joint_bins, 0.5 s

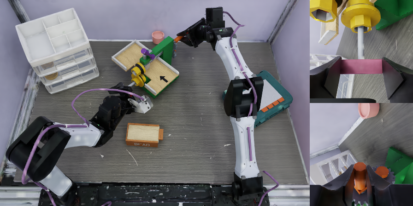R joints 9 144 139 -35 -20 67, 626 -119 171, 66 45 -60, -42 -43 -80, 18. L joints -35 93 32 44 -12 56, 382 112 122, 88 -37 -28, -42 -38 -82, 64. Camera -153 4 980, 49 -1 -87, -1 -100 0

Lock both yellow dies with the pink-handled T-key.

128 129 129 127 128 128 116 136 112 109 129 124 91 146
